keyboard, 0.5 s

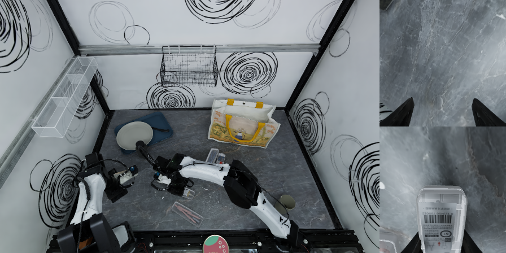R -53 879 348, -1 100 0, 35 0 94, 42. L -309 811 337, 8 96 28, 57 19 -80, 76. Camera 892, 0 77 64, 100 0 0

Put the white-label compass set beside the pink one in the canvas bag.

R> d25 r78 w40 i3 e1 j5 x42 L> d92 r9 s33 k1 e24
